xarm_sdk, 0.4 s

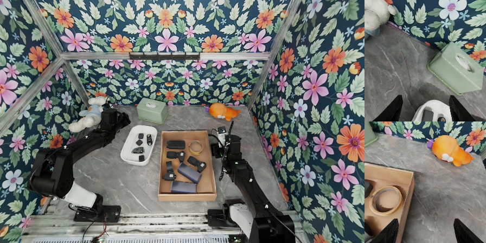R 315 -269 150, 82 9 -56, 20 -97 13, 73. L 447 267 167, 86 6 -50, 28 -88 39, 64. Camera -157 -83 882, 64 1 -77, 3 -100 1
right.set_servo_cartesian([314.5, -268.9, 150.1, 167.1, -54.8, 22.0])
right.set_gripper_position(668)
left.set_servo_cartesian([446.8, 266.6, 167.2, 142.2, -50.5, 48.8])
left.set_gripper_position(580)

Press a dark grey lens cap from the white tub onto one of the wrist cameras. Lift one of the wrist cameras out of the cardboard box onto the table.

right.set_servo_cartesian([291.0, -226.1, 141.7, 167.4, -35.7, 35.2])
right.set_gripper_position(602)
left.set_servo_cartesian([434.7, 233.0, 147.4, 151.8, -33.1, 48.3])
left.set_gripper_position(504)
